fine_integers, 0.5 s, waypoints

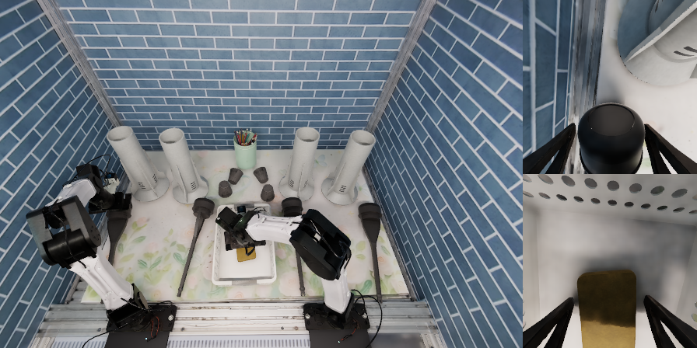R 253 -9 20, 29 5 -96, 15 -99 0, 92. L 373 499 64, 27 10 -96, 15 -99 -6, 92. Camera -128 -57 881, 64 -2 -77, -1 -100 1
25299,-878,1954,-30742,-2363,-4592,9220,37313,49949,6409,-30245,-2087,-4227,9220

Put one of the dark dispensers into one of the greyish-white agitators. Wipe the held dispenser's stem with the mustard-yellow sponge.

25307,-869,1790,-30703,-2507,-4638,9220,36980,49727,5132,-30343,-2211,-3982,9220
